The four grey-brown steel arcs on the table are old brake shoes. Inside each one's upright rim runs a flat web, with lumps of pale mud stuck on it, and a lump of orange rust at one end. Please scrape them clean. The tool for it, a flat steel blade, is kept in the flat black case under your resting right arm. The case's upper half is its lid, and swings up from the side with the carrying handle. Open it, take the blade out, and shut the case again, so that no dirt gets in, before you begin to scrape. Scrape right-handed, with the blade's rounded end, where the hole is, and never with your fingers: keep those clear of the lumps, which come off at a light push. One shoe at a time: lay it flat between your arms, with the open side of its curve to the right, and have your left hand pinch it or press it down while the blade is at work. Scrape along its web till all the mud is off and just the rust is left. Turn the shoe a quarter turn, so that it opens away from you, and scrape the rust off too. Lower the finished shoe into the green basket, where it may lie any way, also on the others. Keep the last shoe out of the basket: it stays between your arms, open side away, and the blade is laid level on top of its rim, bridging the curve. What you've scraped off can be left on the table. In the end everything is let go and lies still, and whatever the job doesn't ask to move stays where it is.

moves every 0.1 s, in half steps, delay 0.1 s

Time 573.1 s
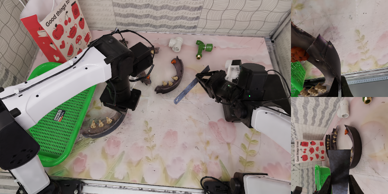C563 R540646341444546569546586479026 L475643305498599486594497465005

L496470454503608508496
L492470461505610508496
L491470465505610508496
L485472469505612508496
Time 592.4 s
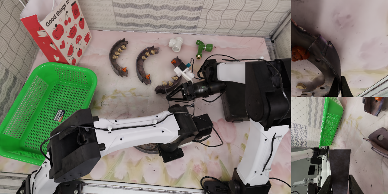C563 R513660327405527484521593531026 L507672281488599495532499405005

R485522493498508498490 L481510492499496508496
R479512492500508500490 L481510494499496508496
R469506493504506498490 L481510492499496508496
R461502496504504498490 L481510492499496508496
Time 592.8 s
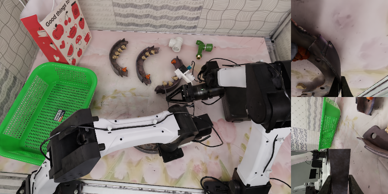C563 R513663327404527489523593527026 L507672281488599495532499405005

R454500498 L481510492499496508496
R454496502500502498490 L481510494499500508496
R463478511500508498490 L483510492497502508496
R471460517498512500490 L483510492497504508496
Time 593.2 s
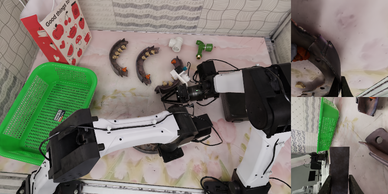C563 R508664327405529491525593526026 L507672282489599495535500406005

R478444518504512502490 L483510492497504508496
R482438520508510503490 L483510492497504508496
R491458515508508501490 L483510492497504508496
R495476509506506501490 L483510492497504508496
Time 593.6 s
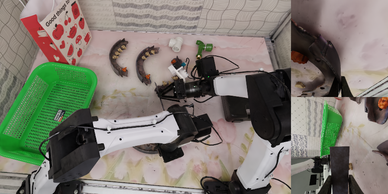C563 R505657329404528495526594524026 L507672282489599495535500407005

R496492502 L483510492497504508496
R496496500 L483510492497506508496
R496494500508502499490 L483510492497504508496
R496494500508500499490 L483510492497504508496
